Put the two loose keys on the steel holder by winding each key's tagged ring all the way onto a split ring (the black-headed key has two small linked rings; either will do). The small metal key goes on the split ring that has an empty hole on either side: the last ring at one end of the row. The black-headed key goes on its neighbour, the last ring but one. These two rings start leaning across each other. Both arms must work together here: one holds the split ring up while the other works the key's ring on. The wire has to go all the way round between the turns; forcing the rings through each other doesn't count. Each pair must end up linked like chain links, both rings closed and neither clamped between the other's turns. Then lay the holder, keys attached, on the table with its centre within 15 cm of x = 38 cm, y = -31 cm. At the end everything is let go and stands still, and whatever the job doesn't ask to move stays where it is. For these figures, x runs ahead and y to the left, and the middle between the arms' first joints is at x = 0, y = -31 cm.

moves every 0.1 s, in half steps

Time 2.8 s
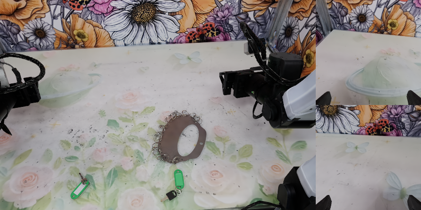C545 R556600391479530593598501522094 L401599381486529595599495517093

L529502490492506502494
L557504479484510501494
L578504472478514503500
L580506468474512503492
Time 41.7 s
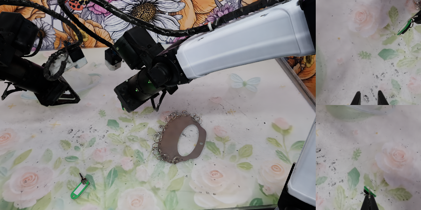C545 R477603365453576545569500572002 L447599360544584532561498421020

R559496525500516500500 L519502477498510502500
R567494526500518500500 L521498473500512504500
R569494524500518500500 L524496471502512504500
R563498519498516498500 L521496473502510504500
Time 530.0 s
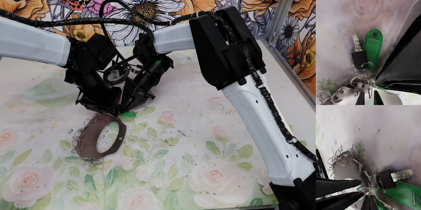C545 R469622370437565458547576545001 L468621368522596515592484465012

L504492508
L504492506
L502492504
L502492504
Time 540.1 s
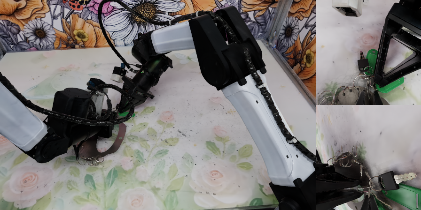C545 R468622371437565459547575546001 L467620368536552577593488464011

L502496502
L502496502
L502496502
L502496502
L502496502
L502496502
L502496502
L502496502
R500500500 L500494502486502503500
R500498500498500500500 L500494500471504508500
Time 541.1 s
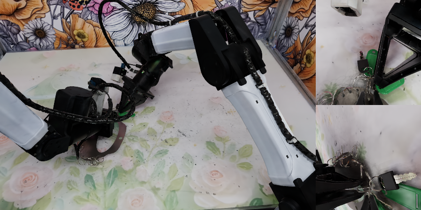C545 R468622371436565459547575546001 L468620368536554576593488464011

L500492498461506512500
R500496500496502502500 L492504492451508515500
R500494500 L483526481443508519500
R498492500498502504500 L480538471437508523500
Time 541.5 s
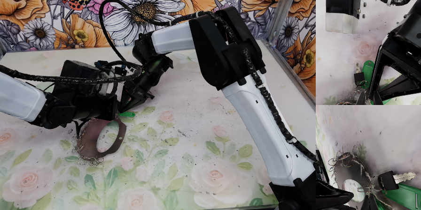C545 R468622371436564458547576545001 L470615372535567566592487464011

R498494500 L482536467435508522500
R498494500 L484532467437510523500
R498494500 L482538469435510522500
R498494500 L476550463433510524500
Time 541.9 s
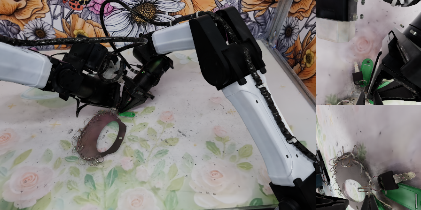C545 R468622371435564458547577544001 L471613374532582547592485465011

R498494500 L476550461433510524500
R498494500 L478544459433510524500
R498494500 L478536459449508517500
R498494498 L478536459463506512500
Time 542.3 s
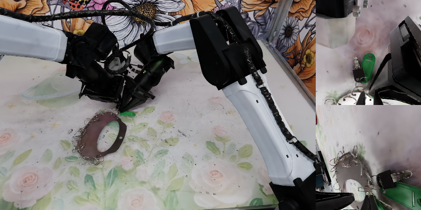C545 R469622371435563458547577543001 L471615374525593527593485465011

R496494498 L478536457473504509500
R496494498 L482528469480504505500
R498494498 L485524477486502503500
R498494500 L487522483488502503500
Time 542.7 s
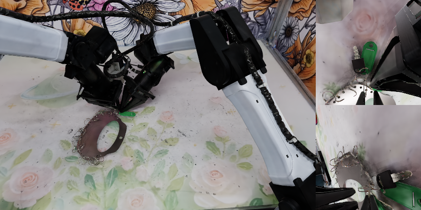C545 R469622371435563458547577543001 L469617371524595521592484465011

R500494500 L489518487490502503500
R500494500 L493514490492502502500
R500494500 L496506494
R500494500
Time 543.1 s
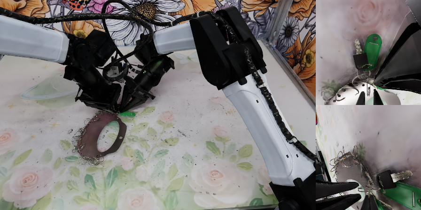C545 R469622371434563458547577543001 L468619369523596516592484465011

R500494502
R500494502
R500494502
R500496500
R500496500 L502500502
R500496500 L502500504502500498500
R500496502 L502502504
R500496502 L502502504502502496500
R500496500 L502502504
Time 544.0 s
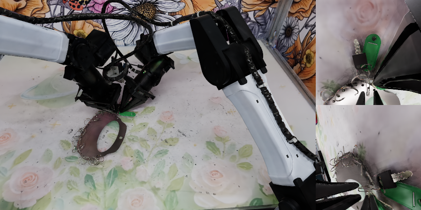C545 R469622371434563458546577544001 L468619369524596516592483465011

R500496500 L502502504
R500496500 L502504502
R500496500
R498496500
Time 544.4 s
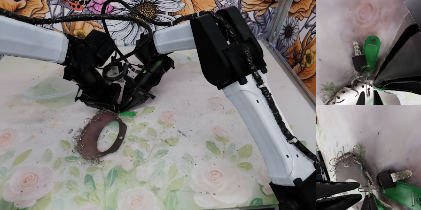C545 R469622371435563458547577544001 L468619370525595517592483464011

hold
R498496500
hold
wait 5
L498500500500500500495
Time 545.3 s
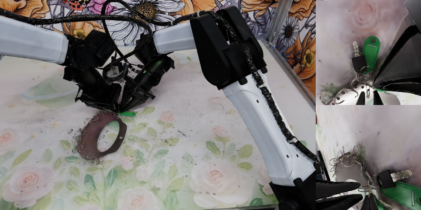C545 R469622371435563458547577544001 L468620370525595517592482464009

L498500500500500500495
L498500500500500500495
hold
hold
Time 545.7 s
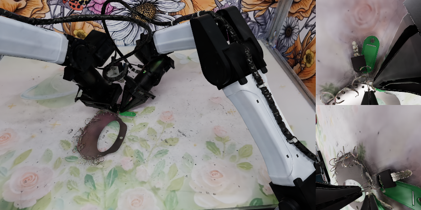C545 R469622371435563458547577544001 L469620370526595516591482463002

L496500502
hold
L496500502500500502508
hold
L498500500500500500505
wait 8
L498500500500500502514
L498500500500500502509
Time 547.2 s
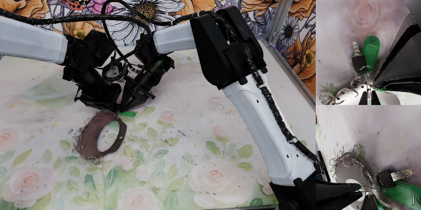C545 R469622371435563458547577544001 L468620370526595517591482464009

hold
L504498498
L506498496
L506498496
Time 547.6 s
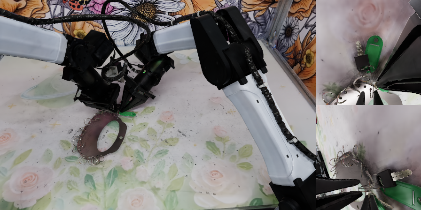C545 R469622371435563458547577543001 L468620370525595517592482464011

L506498498
L504498500
L504498500
L504498500
L504498502
L504498502
L504498502
L504498502
L504498502
L502498502
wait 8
L502500502502500498500
L504502502
L504502500504498496500
L504504500506498496500
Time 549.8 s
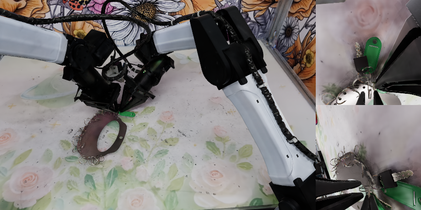C545 R469622371435563458547577544001 L468620370526595517591482464011

L502506496504498498495
L500504494502498498495
L500500496502498498495
L498500496
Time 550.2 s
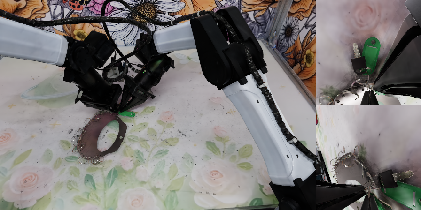C545 R469622371435563459546577544001 L469620370526595518591482463002

L498500496
L498500496
L498500496
L498500496500498500509
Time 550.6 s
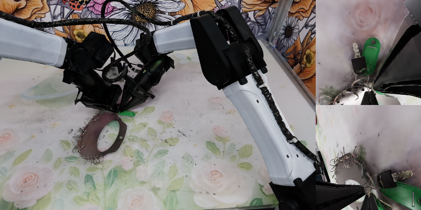C545 R469622371435563459547577544001 L469620370527594519591482464002

L498500496
L498500496
hold
hold
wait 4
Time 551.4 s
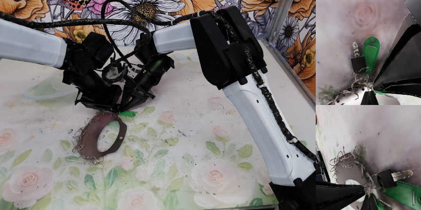C545 R469622371435563458547577544001 L469620370527594520591481464002

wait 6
L500500500510498497505
L500500500522496493500
R500502502 L500500500531494490500
R502502504 L502500506535494486500
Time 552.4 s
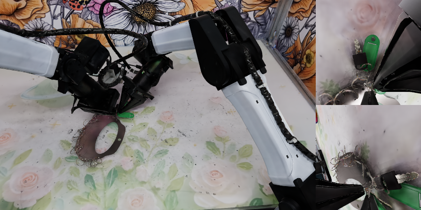C545 R468621370435563457546577543001 L468620368529591529591482463002

R504504508 L505498512539492484500
R504504508502502498500 L507498514539492484500
R503504510 L507498514539492486500
R503506510 L507496514539492484500
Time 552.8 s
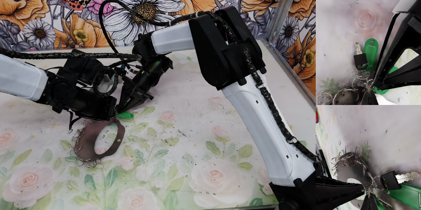C545 R468621369435562457546578543001 L467620367534583544591483463002

R505506510 L507498514539492484500
R504506508 L507498514541492484500
R504508508504502496500 L507498514541492484500
R502508506 L505498512539492484500
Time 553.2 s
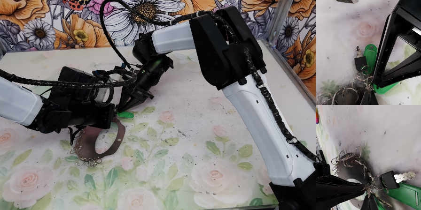C545 R468621370435562457546578544001 L467620367537569562591484463002

R504508504 L505496514539492484500
R504510502502500494500 L505496514541492484500
R504508500 L505496514531494488500
R502506498 L505496512519496491500
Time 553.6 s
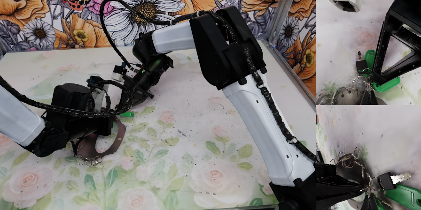C545 R468621371435564459546576545001 L467620368539555574592485463002

R502506496 L505496510508498494500
R502506496 L505496510506498496500
R502506496 L505496510506498496500
R502506496 L505496510506498496500
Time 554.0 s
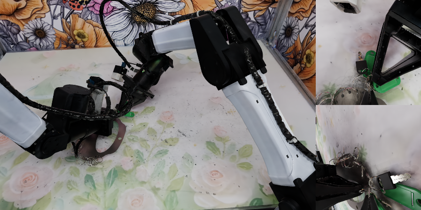C545 R468622371435564459547576545001 L468620368539554575592485464002

R500504496 L504496508
R500504494 L504496504
R498504496 L504496504
R498502496 L504496502
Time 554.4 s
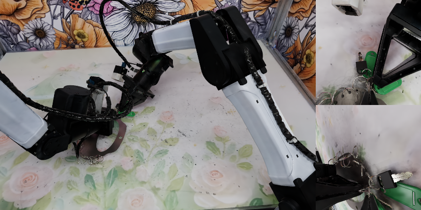C545 R469622371436565459548575545001 L468620369538552576592485464002

R498502496 L502496502
R498502496 L502496502
L502496502
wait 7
L502498502500502498514
L502498502500502498509
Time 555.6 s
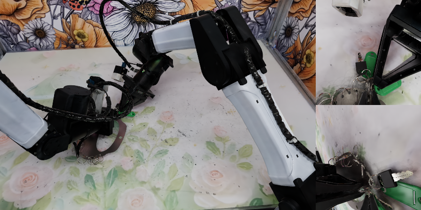C545 R469622371436565459548575545001 L468620369539552576592484464010

hold
hold
hold
hold
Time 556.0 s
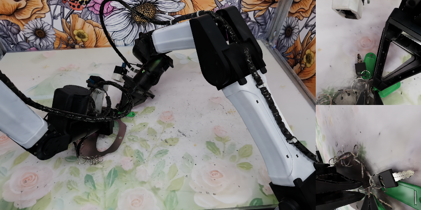C545 R469622371436565459548576545001 L468620369539551576592484464011

hold
L500500500486502507500
L498500498473504511500
L496498498461506516500
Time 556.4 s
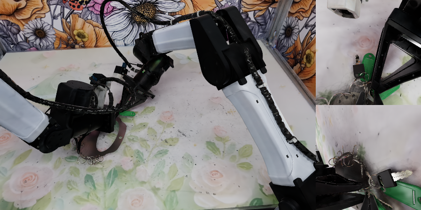C545 R469622371436565459548576544001 L469619370539556573592484463011

L492498492455508518500
L489512481449510521500
L484526469445510525500
L482532465441512525500
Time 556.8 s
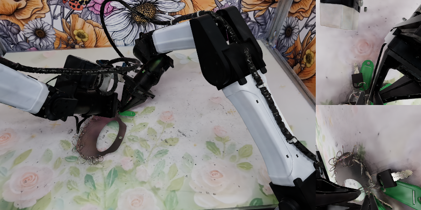C545 R469622371436564459548576544001 L471616374538571560591482464011

L482528465443512525500
L482530465441512525500
L480540461438512527500
L480542457438514527500
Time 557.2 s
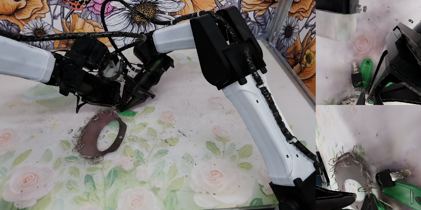C545 R469622372435564459548576544001 L471615375534583544591481464011

L480542457438514527500
R498500496 L480540455451512521500
R498500496 L484534455465508514500
R498500494 L486532455477506509500
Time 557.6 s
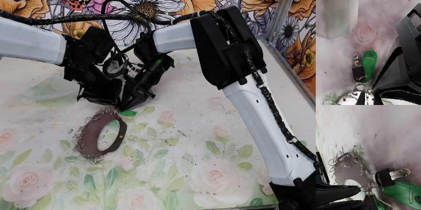C545 R469622372435565459548576544001 L470618374528593525592482464011

R498500496 L490520463484506507500
L492516471488504505500
L491514473490504505500
L493512480492504506500
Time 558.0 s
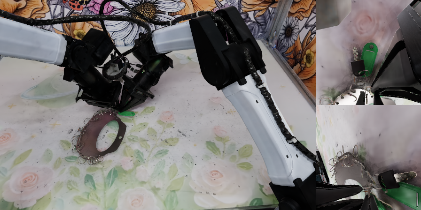C545 R468622371436564459547576545001 L469619372527594521591482464011

R504500502 L495512484494502504500
R504500502 L495510488
R504502502 L496506494
R504500502 L498502498
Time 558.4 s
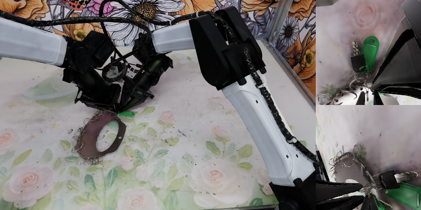C545 R468622371436564459547576545001 L468620370526595519591482464011

R504500502
R504500502
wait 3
L498500500500502498500
L500500500500502498495
L500500500500502498495
L502498500500502498495
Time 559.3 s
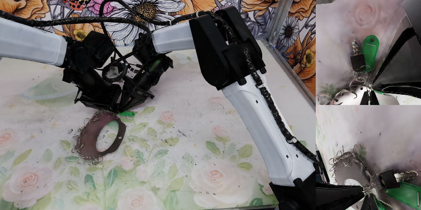C545 R468622371436564458547576545001 L468620370526595518591482463003

hold
hold
hold
L502498500500500500508
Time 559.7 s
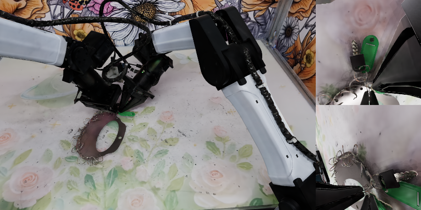C545 R468622371436564458547576545001 L468620370526595518591482463003

hold
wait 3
L500498500512498495505
L500498500523496491500
L498498500533494488500
